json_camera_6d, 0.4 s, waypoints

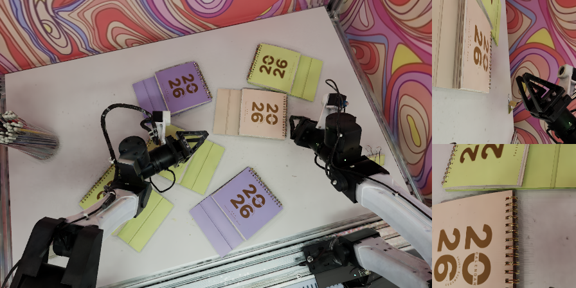R 232 -60 756, -23 -53 82, 90 20 39, 50. L -40 -13 721, 84 -43 33, 23 -27 -94, 61. Camera 790, 0 -29 -96
{"right": {"position": [0.232, -0.060, 0.756], "rotation": [0.370, -0.823, -0.431, 0.900, 0.202, 0.387], "gripper": 0.050}, "left": {"position": [-0.040, -0.013, 0.721], "rotation": [-0.492, -0.862, 0.126, 0.230, -0.268, -0.936], "gripper": 0.061}}

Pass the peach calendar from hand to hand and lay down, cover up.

{"right": {"position": [0.220, -0.090, 0.799], "rotation": [0.385, -0.815, -0.433, 0.897, 0.220, 0.383], "gripper": 0.050}, "left": {"position": [-0.040, -0.013, 0.721], "rotation": [-0.491, -0.862, 0.126, 0.228, -0.267, -0.936], "gripper": 0.060}}
